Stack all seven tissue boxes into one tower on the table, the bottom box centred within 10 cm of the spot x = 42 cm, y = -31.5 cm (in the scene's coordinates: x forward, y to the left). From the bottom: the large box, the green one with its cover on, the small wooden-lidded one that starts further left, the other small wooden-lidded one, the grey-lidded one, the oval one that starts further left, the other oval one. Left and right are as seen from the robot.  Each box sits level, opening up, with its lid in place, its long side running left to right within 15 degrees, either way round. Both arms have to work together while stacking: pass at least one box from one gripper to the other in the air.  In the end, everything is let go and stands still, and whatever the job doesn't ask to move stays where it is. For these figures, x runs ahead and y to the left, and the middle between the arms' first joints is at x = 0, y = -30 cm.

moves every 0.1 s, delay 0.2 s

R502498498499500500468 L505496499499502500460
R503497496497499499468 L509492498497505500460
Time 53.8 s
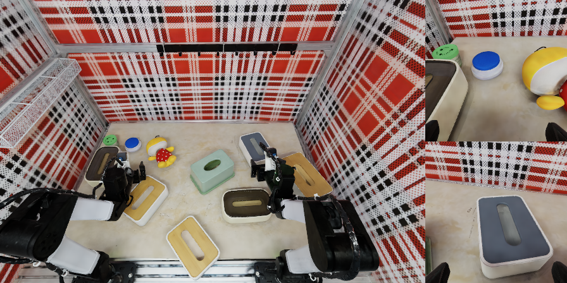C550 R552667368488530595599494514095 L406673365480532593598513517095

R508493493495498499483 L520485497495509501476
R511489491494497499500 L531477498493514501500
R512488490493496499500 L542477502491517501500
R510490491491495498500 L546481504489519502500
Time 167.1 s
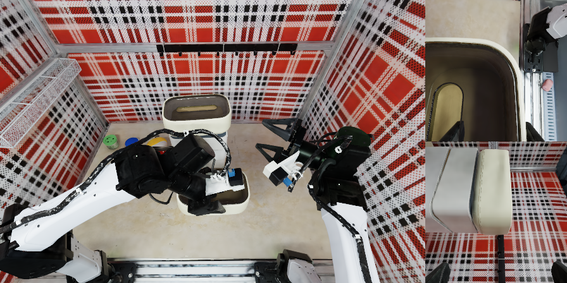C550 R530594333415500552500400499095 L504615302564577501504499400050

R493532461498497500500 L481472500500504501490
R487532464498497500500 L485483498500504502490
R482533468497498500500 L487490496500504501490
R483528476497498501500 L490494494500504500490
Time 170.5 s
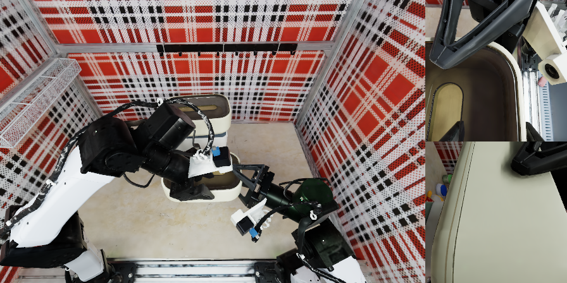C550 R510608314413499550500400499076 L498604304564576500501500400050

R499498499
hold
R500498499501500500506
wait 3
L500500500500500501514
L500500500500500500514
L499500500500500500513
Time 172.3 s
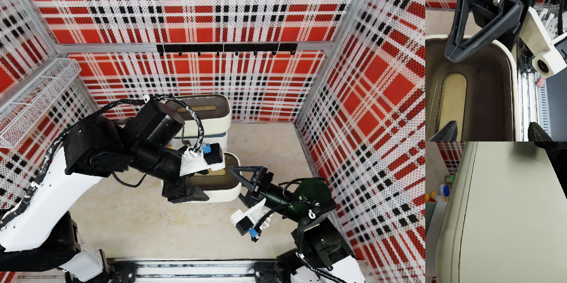C550 R509609314413501550500400500070 L493600303568573501502499400062

R500497500 L496488499500504493500
R500497500 L488489501499497494500
R500498499 L476484500500491492500
L468479497501488491500
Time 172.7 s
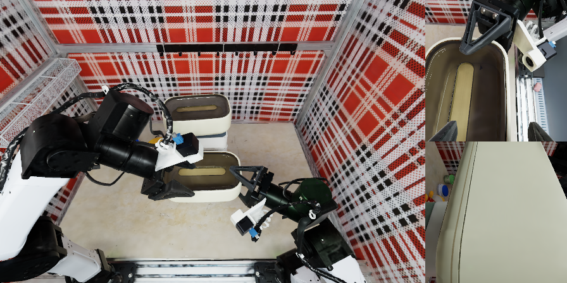C550 R509609314413500550500400499070 L487593302575567502502500400062

L462475496502484489500
L462478498502482489500
L467488503501482492500
L468489506500481493500
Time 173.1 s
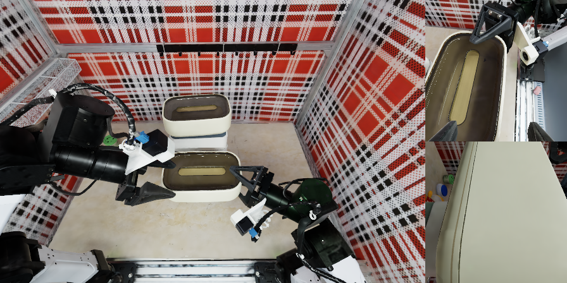C550 R509608314413499550500400499070 L476587299579560511512501401062

L468488508501480493500
L470489508500481493500
L467487506501480493500
L465486505501480493500
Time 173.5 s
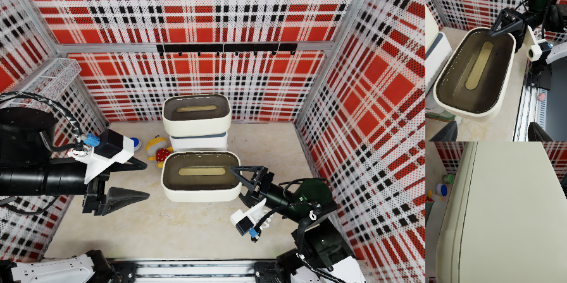C550 R509608314413499550500400499070 L463583297581553525529502404062

L467488506501481494500
R503485502500498500500 L469491506500482495500
R505471503 L471493504500484496500
R506458504500496501500 L472494503500485496500
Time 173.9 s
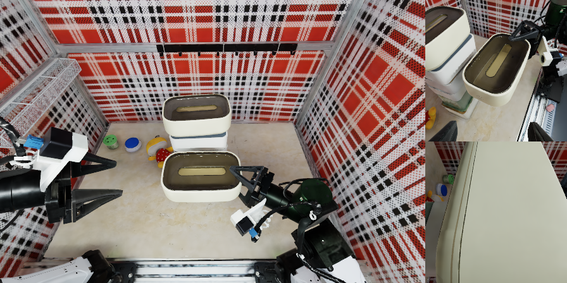C550 R509608314413499550500400499070 L451577295579544542546503411062

R504470502499496500500 L481495503499490497500
R503475500497494500500 L491496500499496498500
R503477500494494499500 L501498498
R505469502494494499500 L504501500
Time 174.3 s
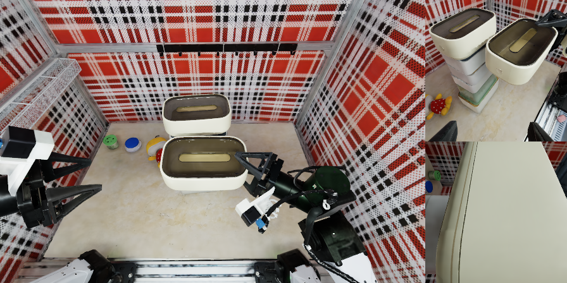C550 R512594316413495549502400493070 L442575296572541556560502420062

R503478501494495500500 L503501502
R503480502494495500500 L503500502
R504481505492495500500 L503501503
R506471510492495500500 L502500503
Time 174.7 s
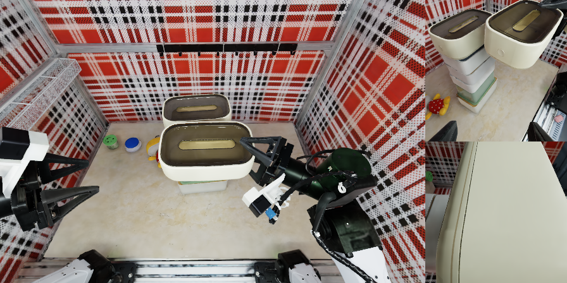C550 R513583316412494546502400491070 L442575295573540554559500420062

R505481509492496500500 L501500502
R504486513491496500500
R504490521490497500500
R506482528491498500500
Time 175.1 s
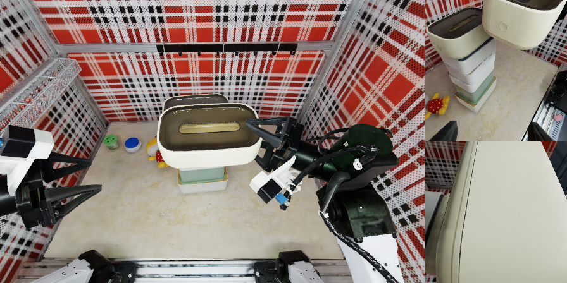C550 R515572319410494544502401490070 L443575296573541554559500419062

R505486537492498500500
R503497543490499500500
R502505546490499500500
R502508533491499501500
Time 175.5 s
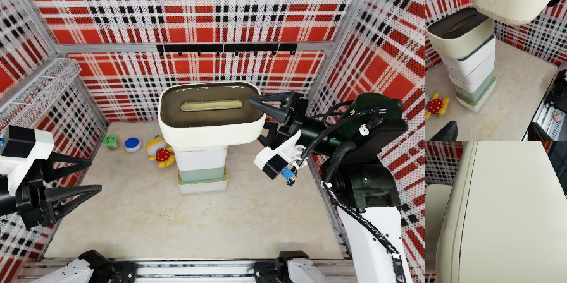C550 R516563330409495542501400491070 L443575295574541554559500419062

R502507530494500501500
R501506532496500500500
R500505541496500500500
R500507533496500500500
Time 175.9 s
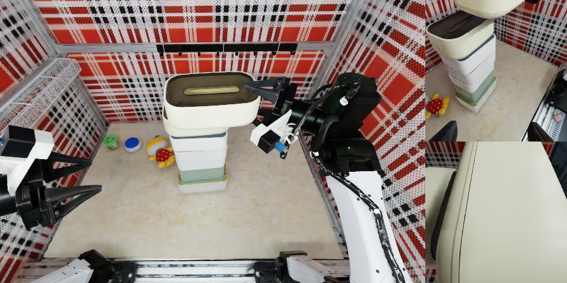C550 R516565340409497542501400495070 L443575295574541554559500419062

R499515534496500500500
R498516531497500500500
R498515534
R498514528
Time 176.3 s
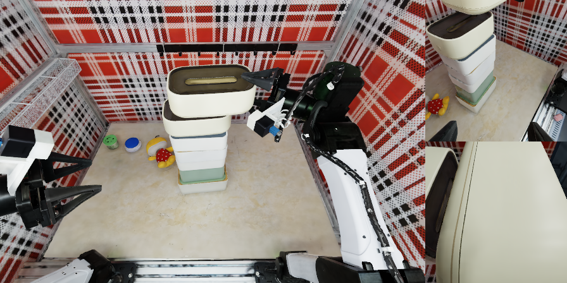C550 R515566351409498542501400497070 L443575295574541554559500419062

R497515521
R496514514
R496514512
R496520514496500500500
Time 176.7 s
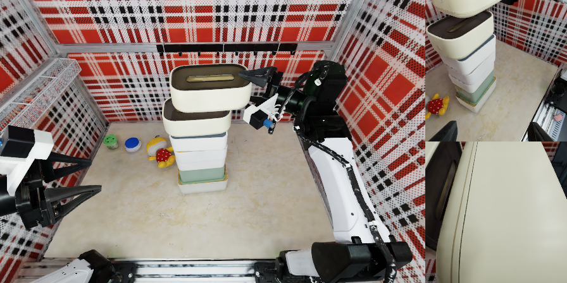C550 R514570359410498543501400497070 L443575295574541554559500419062

R497523515494500499500
R499525514493501499500
R500524511494501499500
R500525509494501500500
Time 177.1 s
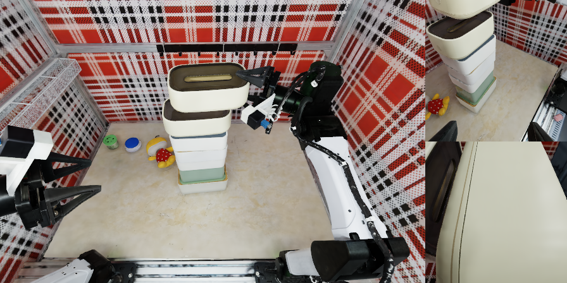C550 R513570360409496542501400494070 L443575295574541554559500419062

R500523507495500500500
R500521505495500500500
R500514503496500500500
R500511502496500500500
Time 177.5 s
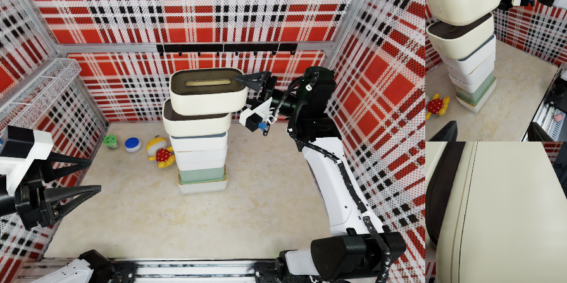C550 R513575362409498542501400497070 L443575295574541554559500419062

R501509501496500500500
R501509501496500500500
R501510501496500500500
R500510501496500500500
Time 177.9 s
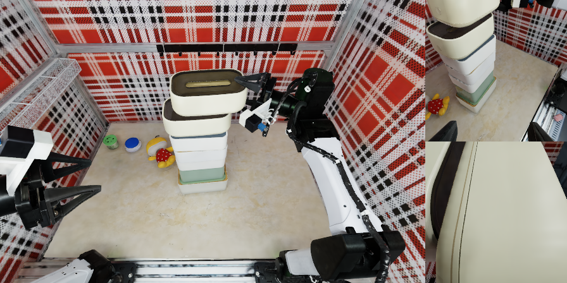C550 R513576362409498542501400496070 L443575295574541554559500419062

R501509501496500500500
R501505500
R501502499
hold
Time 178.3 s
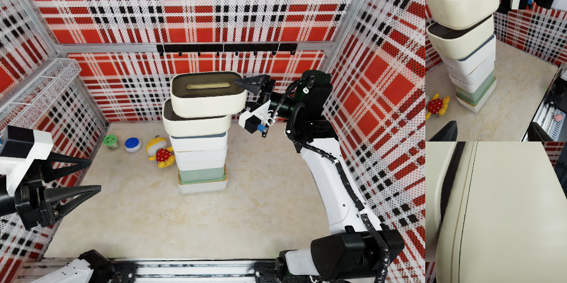C550 R513578363409498542501400498070 L443575295574541554559500419062

R500502499
hold
hold
hold
hold
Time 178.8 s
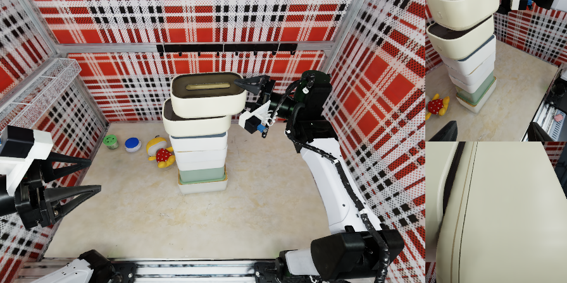C550 R513578363409499542501400499070 L443575295574541554559500419062

hold
hold
hold
R500500500500500500519
R500500500500500500519
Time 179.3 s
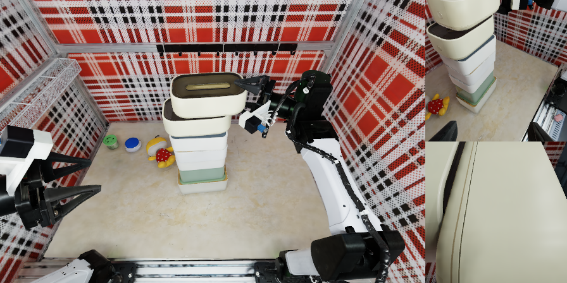C550 R513578362409499542501400499070 L443575295574541554559500419062

R500501501500500500512
R500503503
R500504504
R500504504
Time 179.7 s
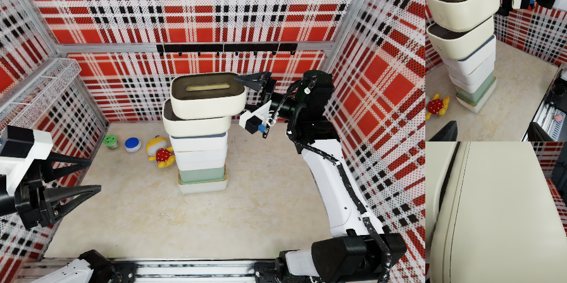C550 R513577361409498542501400499088 L443575295574541554559500419062

R507504504
R514504505
R526504506
R535504506
R535502505
R530500504499497500500
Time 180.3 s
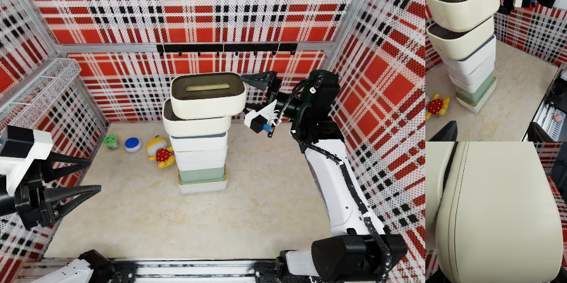C550 R518577362410498544501400499088 L443575295574541554559500419062

R517487500499496500500
R508473498500496500500
R497468495500497500500
R492472495498498500500
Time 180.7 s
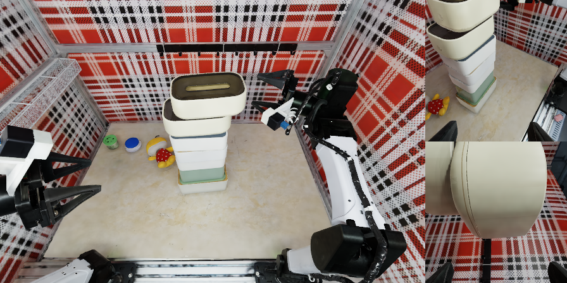C550 R528576364410498544501400498088 L443575295574541554559500419062

R486489498495499500500
R481501502493499501500
R478510504493500501500
R478510506495501500500
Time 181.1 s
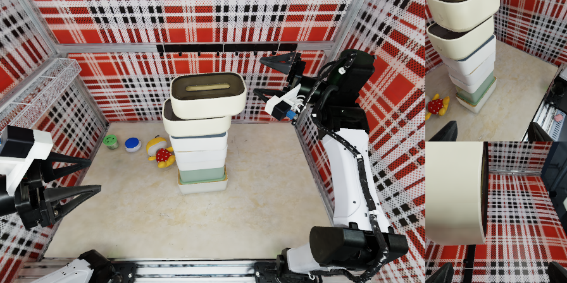C550 R526565361409497542501400494088 L443575295574541554559500419062

R486510506495502500500
R488508505496502500500
R488507504497502500500
R486507502
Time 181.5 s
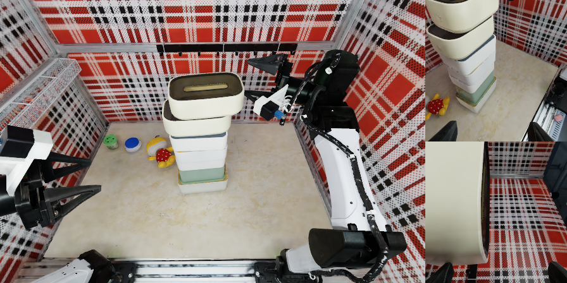C550 R520566362409498541501400497088 L443575295574541554559500419062

R489506501
R491504500
R491502499
R489502498
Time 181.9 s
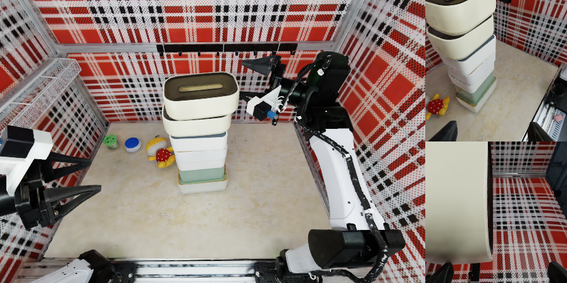C550 R516567362409498542501400498088 L443575295574541554559500419062

R488502497
R489502497
R492502498
R495502498
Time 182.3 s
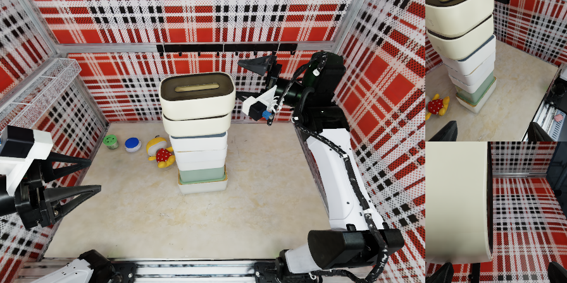C550 R513567362410498543502400499088 L443575295574541554559500419062

R497502498
R498502498
R498502498
R498502498
R498502498
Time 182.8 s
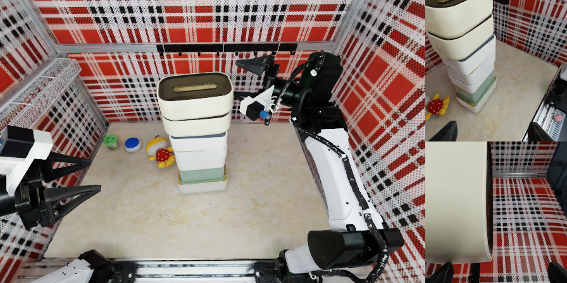C550 R513567363410498543502400499088 L443575295574541554559500419062

R499501498
hold
hold
hold
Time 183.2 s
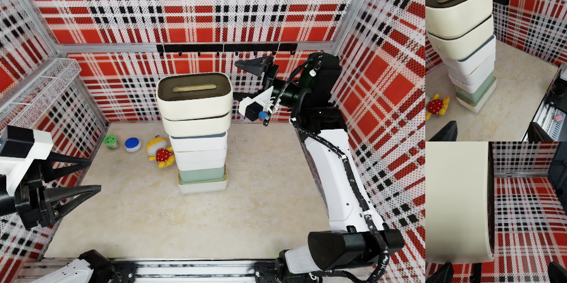C550 R512568362410499543501400500088 L443575295574541554559500419062

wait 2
R508499500
R516499501
R527499502
R533499503
R528499502
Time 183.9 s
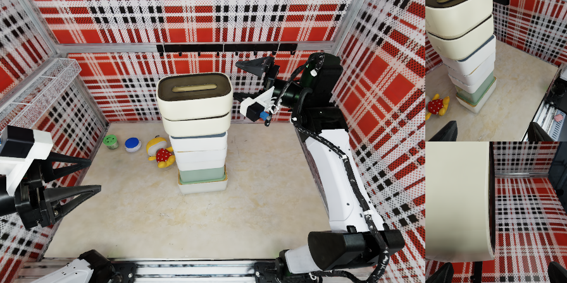C550 R514568362410499543501400500088 L443575295574541554559500419062

R519497495
R513496490
R513495488
R512494487
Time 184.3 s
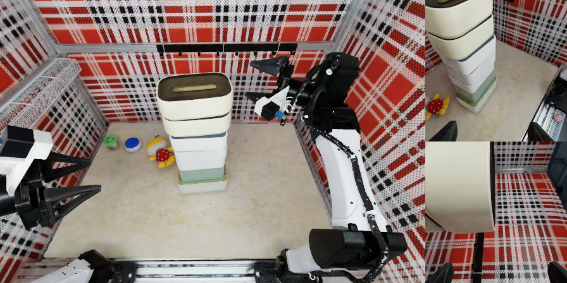C550 R522568362410499544501400500088 L443575295574541554559500419062

R510496488
R509498491
R509500494
R510501495
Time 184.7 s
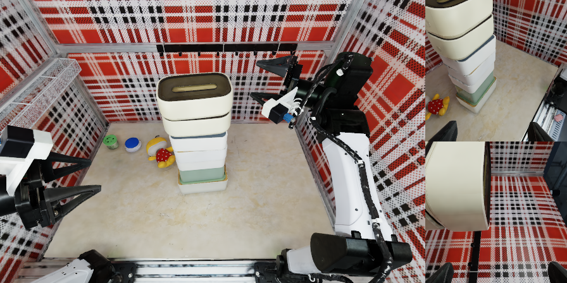C550 R525566358410498543501400497088 L443575295574541554559500419062

R510501496497500500500
R508501497
R506501498
R504499499
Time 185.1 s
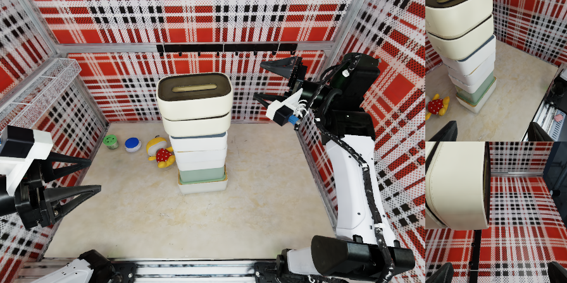C550 R527566357410499543501400499088 L443575295574541554559500419062

R504497499
R504497500
R504497500
R503496499
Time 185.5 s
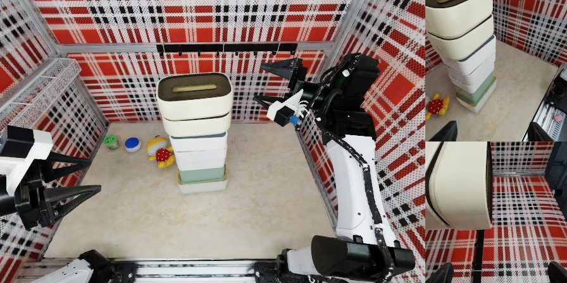C550 R527566356409499542501400500088 L443575295574541554559500419062

R502497499
R501498500
hold
hold
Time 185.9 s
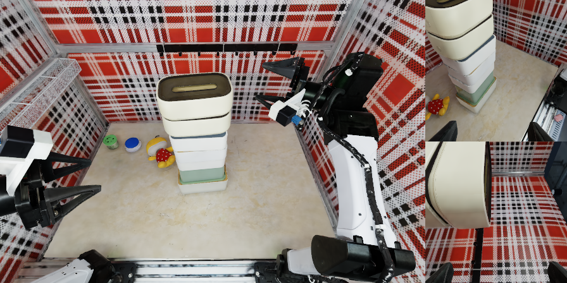C550 R528566356409499543501400500088 L443575295574541554559500419062

hold
hold
hold
hold
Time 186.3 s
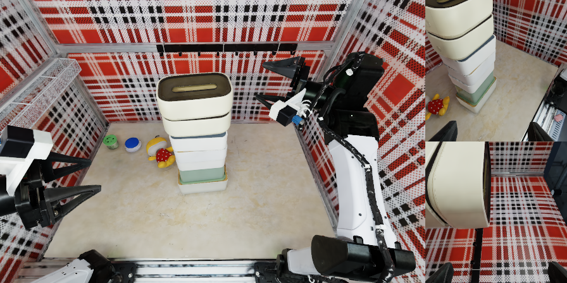C550 R528565356409499542501400499088 L443575295574541554559500419062

hold
hold
hold
hold
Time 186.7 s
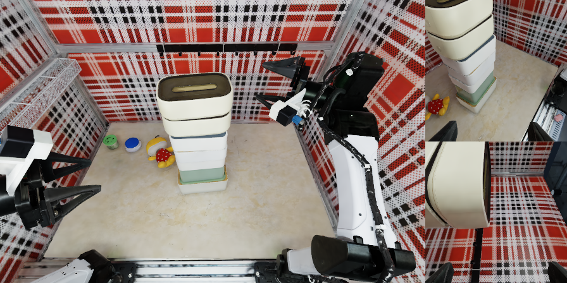C550 R528565356409499542501400499088 L443575295574541554559500419062

hold
hold
hold
hold
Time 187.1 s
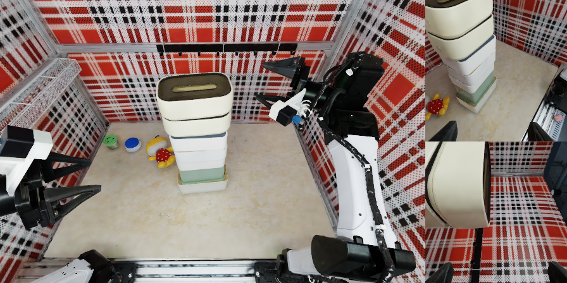C550 R528565356409499542501400499088 L443575295574541554559500419062

hold
hold
hold
hold
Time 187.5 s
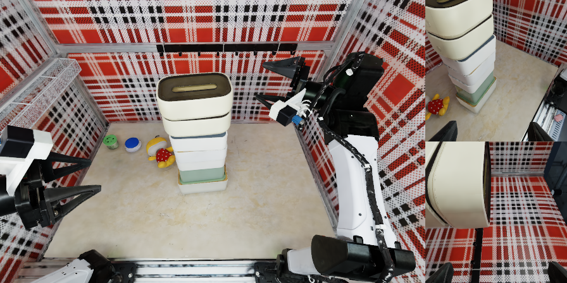C550 R528565356409499542501400499088 L443575295574541554559500419062

done
